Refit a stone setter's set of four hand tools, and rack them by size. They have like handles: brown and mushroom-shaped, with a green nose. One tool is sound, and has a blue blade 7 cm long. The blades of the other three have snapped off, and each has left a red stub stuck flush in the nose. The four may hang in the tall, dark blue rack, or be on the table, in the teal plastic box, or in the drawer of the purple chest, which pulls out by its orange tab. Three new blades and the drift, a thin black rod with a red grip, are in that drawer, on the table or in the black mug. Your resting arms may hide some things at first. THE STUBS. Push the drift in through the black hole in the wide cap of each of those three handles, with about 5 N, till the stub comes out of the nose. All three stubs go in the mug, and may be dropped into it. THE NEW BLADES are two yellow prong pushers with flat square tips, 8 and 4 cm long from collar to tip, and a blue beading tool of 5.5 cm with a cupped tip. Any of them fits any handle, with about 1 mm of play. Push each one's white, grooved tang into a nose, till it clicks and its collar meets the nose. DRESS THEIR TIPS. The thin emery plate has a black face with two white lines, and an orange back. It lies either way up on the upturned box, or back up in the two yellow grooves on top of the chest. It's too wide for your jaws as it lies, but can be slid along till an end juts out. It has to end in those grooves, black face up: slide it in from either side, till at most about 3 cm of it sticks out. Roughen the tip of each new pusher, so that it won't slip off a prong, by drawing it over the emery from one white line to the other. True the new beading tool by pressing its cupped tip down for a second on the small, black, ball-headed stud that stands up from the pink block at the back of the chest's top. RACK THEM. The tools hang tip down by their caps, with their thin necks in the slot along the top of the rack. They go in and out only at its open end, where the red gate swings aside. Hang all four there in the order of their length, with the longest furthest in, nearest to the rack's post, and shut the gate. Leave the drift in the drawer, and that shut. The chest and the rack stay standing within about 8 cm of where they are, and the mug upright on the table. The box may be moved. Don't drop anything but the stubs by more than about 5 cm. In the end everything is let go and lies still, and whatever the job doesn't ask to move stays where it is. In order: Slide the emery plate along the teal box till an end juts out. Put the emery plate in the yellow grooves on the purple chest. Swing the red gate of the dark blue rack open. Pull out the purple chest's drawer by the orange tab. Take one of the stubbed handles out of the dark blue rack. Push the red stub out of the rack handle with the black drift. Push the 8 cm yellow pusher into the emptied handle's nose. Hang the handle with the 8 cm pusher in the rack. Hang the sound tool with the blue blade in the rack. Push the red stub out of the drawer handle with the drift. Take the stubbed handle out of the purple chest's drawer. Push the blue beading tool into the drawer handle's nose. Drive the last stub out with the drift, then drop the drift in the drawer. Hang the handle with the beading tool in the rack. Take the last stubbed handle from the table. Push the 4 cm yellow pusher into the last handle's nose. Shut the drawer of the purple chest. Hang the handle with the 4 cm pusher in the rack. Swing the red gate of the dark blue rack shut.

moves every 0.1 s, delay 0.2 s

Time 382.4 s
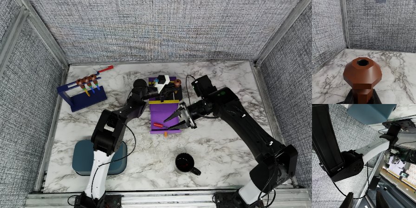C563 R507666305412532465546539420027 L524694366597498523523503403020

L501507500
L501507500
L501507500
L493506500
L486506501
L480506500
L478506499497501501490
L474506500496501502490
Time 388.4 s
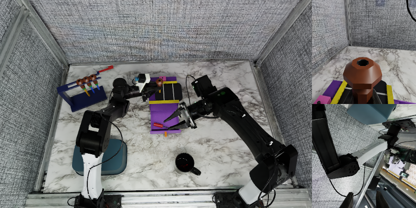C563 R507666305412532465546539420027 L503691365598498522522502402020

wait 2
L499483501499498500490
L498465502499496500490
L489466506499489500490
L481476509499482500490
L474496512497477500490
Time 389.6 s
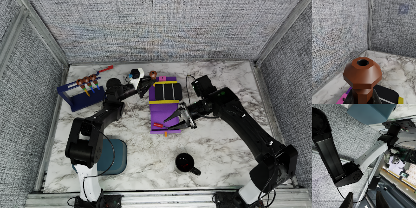C563 R507666305412532465546539420027 L493680368586498551551500414020

L466504515499472501490
L466507514499472501490
L465510513498472501490
L465510513499471501490
L465509512499471501490
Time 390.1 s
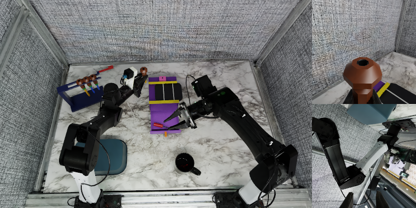C563 R507666305412532465546539420027 L482679373565499576576499435020

L465509512500471501490
L466511510500472501490
L467513509500472501490
L466515508500472501490
L465518508499472502490
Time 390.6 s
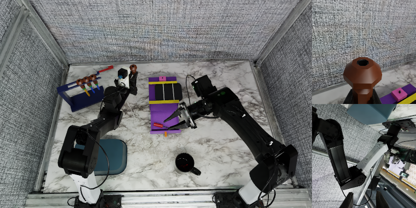C563 R507666305412532465546539420027 L470681378535500594594498465020

L465524508498472502490
L465531509497472502490
L466536509496472502490
L467536510496472502490
L467529510498472501490
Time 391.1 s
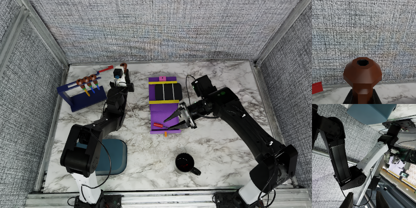C563 R507666305412532465546539420027 L459684380502500600600498498020

L467525510499472501490
L466526509498472501490
L466528507497472501490
L467529503497475501490
L469529500496479501490
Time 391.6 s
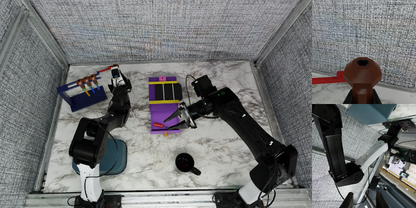C563 R507666305412532465546539420027 L448689385469499595595497531020

L472528498495484502490
L479524498496489502490
L483521497496493502490
L484521497496496502490
L484521496496497502490
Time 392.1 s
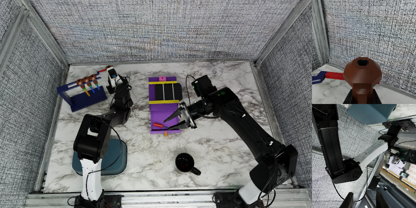C563 R507666305412532465546539420027 L441692384452500588588497548020

L486521495496498502490
L487523494495499502490
L488523494495500502490
L489521494495500502490
L492518495496501502490
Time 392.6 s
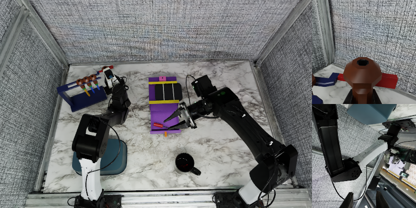C563 R507666305412532465546539420027 L436693383450499586586497550020

L496515497496501502490
L498514498497502502490
L499513498497502502490
L499513498496502502490
L498515498496501502490
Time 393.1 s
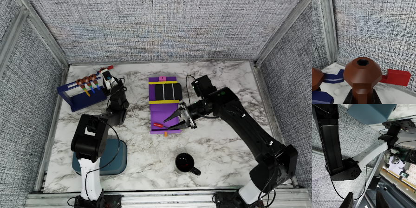C563 R507666305412532465546539420027 L434694383449499586586497551020

L498513498496501502490
L499510499497500501490
L500508500
L500506500
L500506500
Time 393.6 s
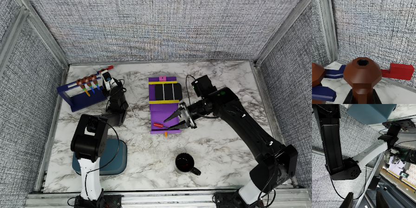C563 R507666305412532465546539420027 L434696382450501586586499550020

L501506500
L500506500
L500505500
L500504500
hold
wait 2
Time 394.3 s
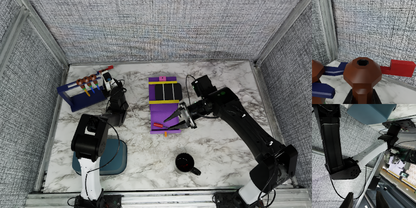C563 R507666305412532465546539420027 L434697382450502586586499550020

R496514497503499493500 L498499498499501500490
R492529495507498486500 L495496496
R490542494511497480494 L489497493
R488550493512496477494 L485493493
R490553496513496475500 L488489495503501500490
R493555498514497474500 L493485498505501499490
R496553499516497474500 L499480500506502499490
